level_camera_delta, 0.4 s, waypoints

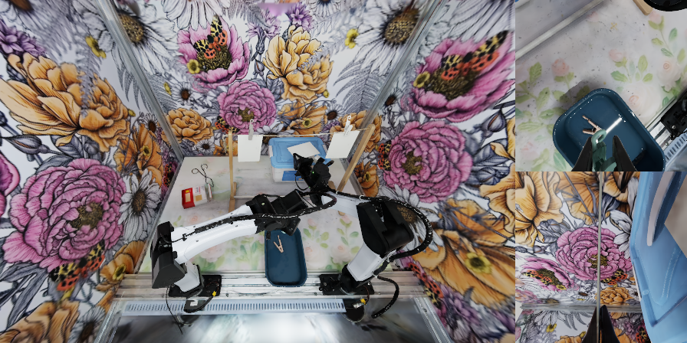R 188 542 568, -33 -6 94, -5 100 5, 1. L 123 595 254, 42 86 30, 76 -15 -63, 20. Camera 795, 0 76 65, 100 0 0

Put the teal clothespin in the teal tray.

R515490500487517518499 L505561472484497510497
